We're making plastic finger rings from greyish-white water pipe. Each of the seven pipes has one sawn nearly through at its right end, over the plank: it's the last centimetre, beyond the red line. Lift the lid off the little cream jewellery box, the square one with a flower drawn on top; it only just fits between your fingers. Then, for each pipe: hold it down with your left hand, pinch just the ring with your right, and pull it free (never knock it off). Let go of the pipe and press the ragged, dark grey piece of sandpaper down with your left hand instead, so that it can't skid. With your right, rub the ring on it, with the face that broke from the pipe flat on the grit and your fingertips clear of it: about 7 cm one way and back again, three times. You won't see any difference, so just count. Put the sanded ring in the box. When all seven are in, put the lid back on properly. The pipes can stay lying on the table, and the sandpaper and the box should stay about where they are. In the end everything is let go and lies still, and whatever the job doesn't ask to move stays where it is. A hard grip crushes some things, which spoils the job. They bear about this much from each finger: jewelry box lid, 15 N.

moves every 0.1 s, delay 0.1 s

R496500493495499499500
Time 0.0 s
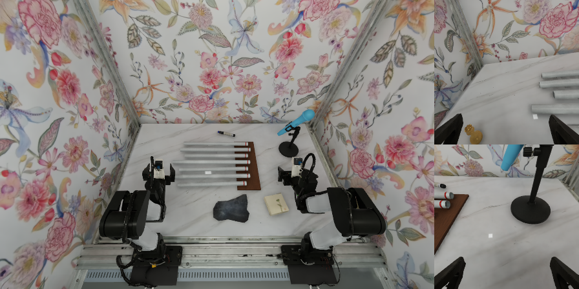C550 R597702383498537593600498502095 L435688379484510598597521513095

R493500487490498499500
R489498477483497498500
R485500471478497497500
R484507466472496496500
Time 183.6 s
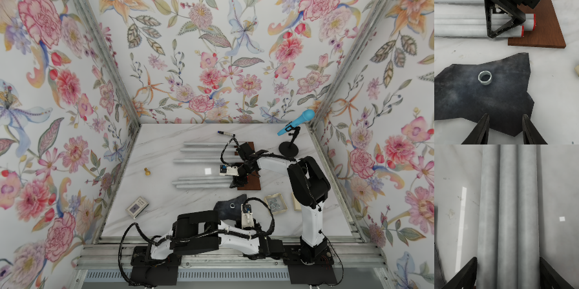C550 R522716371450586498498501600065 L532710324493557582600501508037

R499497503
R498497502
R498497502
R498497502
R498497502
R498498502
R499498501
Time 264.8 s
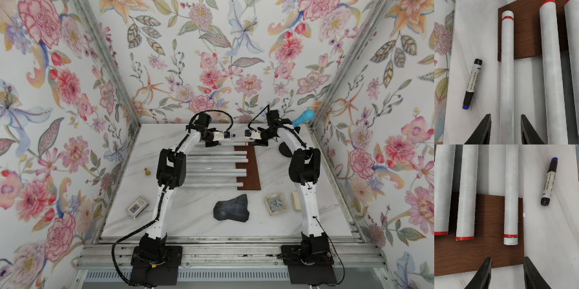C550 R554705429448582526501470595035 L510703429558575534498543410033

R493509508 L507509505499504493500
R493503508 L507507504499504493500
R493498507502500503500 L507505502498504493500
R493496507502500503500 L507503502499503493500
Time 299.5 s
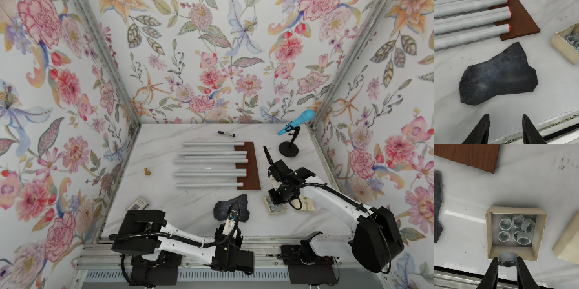C550 R573702338499599510596498527020 L519699313524560576595500470037

R498499503 L499497503
R499499502 L500498502
hold
hold
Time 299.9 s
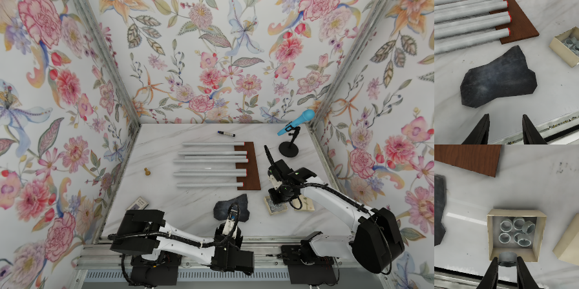C550 R573701338498599511597499526020 L519698313524558578595501469037

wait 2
R498503499
R497508497501501500490
R496514495
R496520491
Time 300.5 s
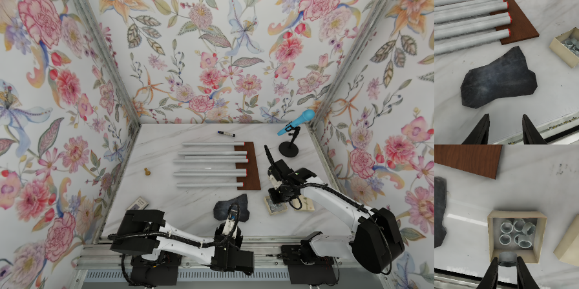C550 R572702338497599512597500525020 L519698313524558578595501469037

R495521492
R495520495
R496518498
R497517500
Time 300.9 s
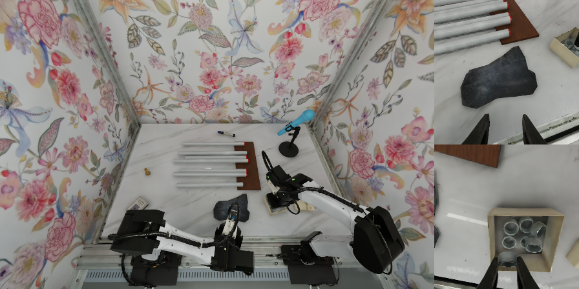C550 R571708336497599511597500524020 L519698313524558578595501469037

R498513500
R499509500
R499506499499500498514
R500506497499500498508
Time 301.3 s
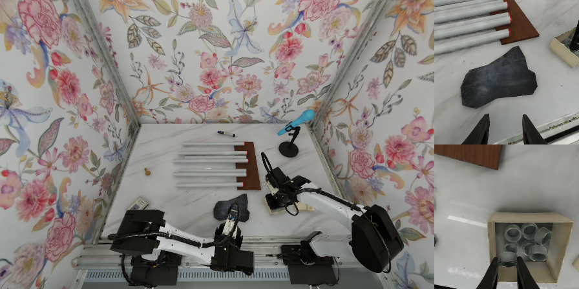C550 R571710336496599513597501524020 L519698313524558578595501469037

R501506497499500498506
R501505497
R502504497
R502503498
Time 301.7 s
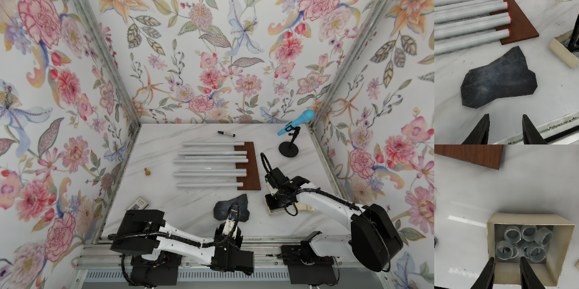C550 R570711336496599512597501523028 L519698313524558578595501469037

R502502499
R501495499
R501488500
R504478500
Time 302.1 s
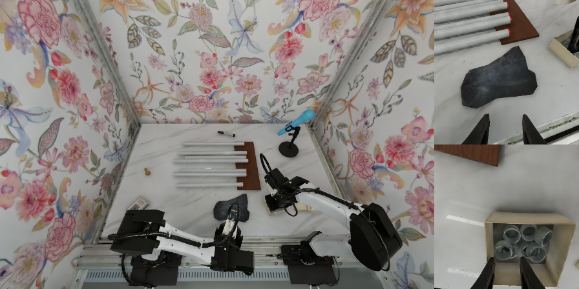C550 R571712336497599512597500523028 L519698313524558578595501469037

R507467503501502500500
R519464507503505501540
R532467507503508500540
R529478503501506500540
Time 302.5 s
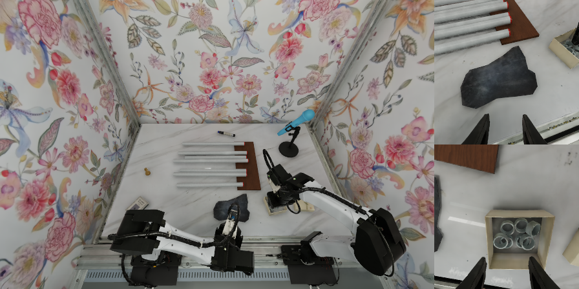C550 R572706337497599513598500521047 L519698313524558578595501469037

R531486501500505499528
R534490504501505500518
R534491506502506500500
R535493506503505501500
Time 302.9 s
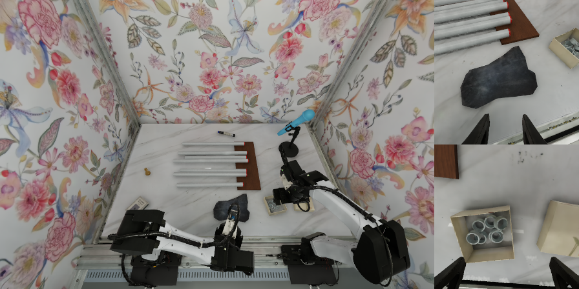C550 R585702338500599514600498507094 L519698313524558578595501469037

R535496505503505501500
R531498504502504501500
R527502505503502501500
R521505506503500502500
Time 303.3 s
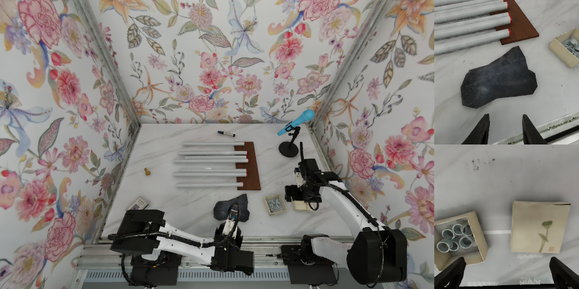C550 R597701340503599516600497496094 L519698313524558578595501469037

R518506506503500502500
R512508506503499502500
R507509507503497502500
R505509506502497502500
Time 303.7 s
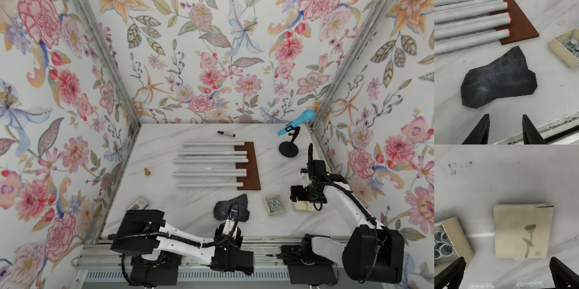C550 R604704340504599516600497493094 L519698313524558578595501469037

R504507506502498502500
R502504506503498502500
R502504505503498503500
R502505504502498503500
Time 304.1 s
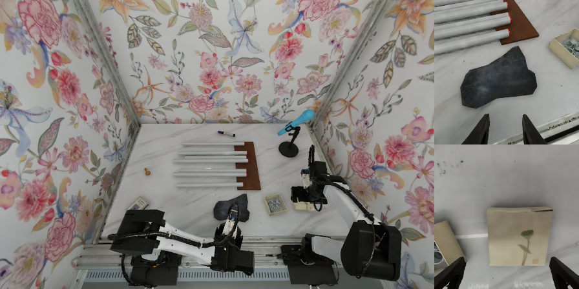C550 R605707341504599517600497493094 L519698313524558578595501469037

R503506504502499503500
R502506504502498502500
R500503504502498502500
R499500504502498502500
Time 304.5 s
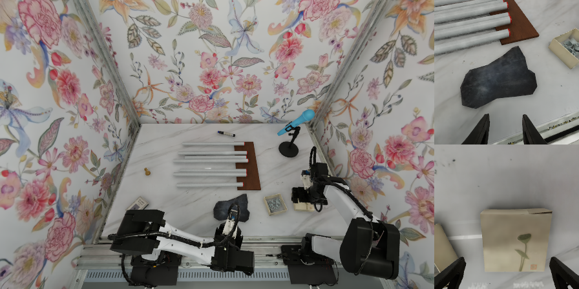C550 R607709341504598517600497493094 L519698313524558578595501469037

R499499504502498502500
R499499503502498502500
R499499503501499502500
R498499502
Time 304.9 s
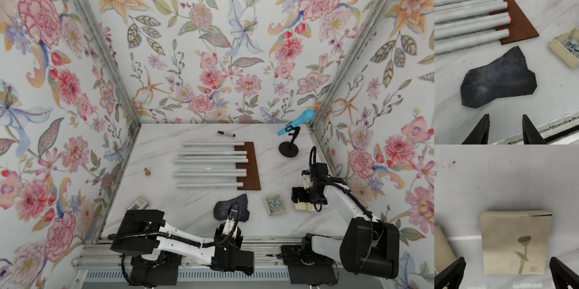C550 R607709342504598518600497493094 L519698313524558578595501469037

R498499501
R499498502
R500498502
R500498501
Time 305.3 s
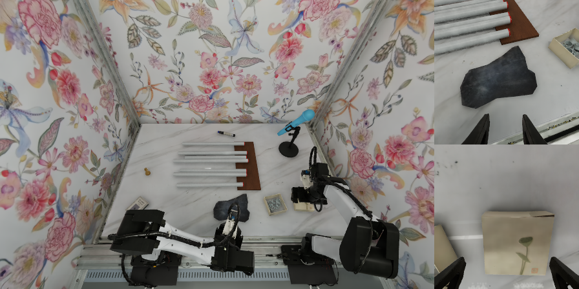C550 R606709342502598518600499494094 L519698313524558578595501469037

R500498501
R500498501
R500498501
hold
R502500502
R504501503
R506503504
R507505504501499500500
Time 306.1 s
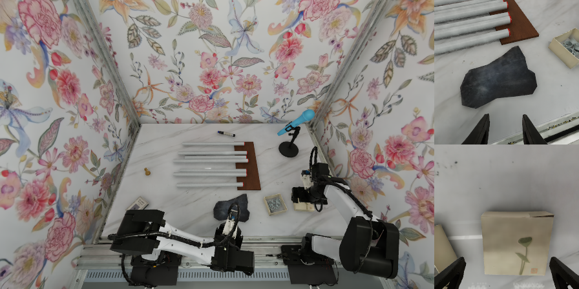C550 R607709342502598518600499494094 L519698313524558578595501469037

R506505504
R505505504
R503506502
R501507501
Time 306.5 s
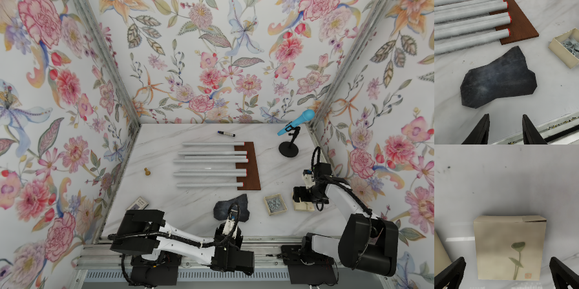C550 R609710343502598519600499494094 L519698313524558578595501469037

R500506500
R500506499
R499506497
R499506497
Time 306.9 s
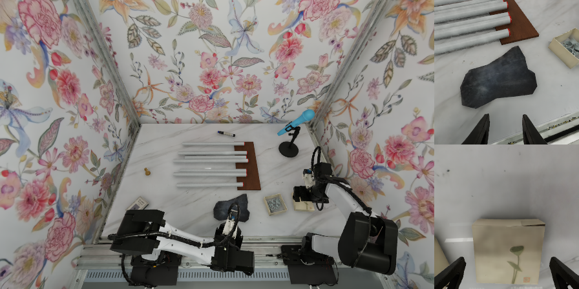C550 R609710344502598520600499495094 L519698313524558578595501469037

R499506496
R499506496
R499505496
R500504498
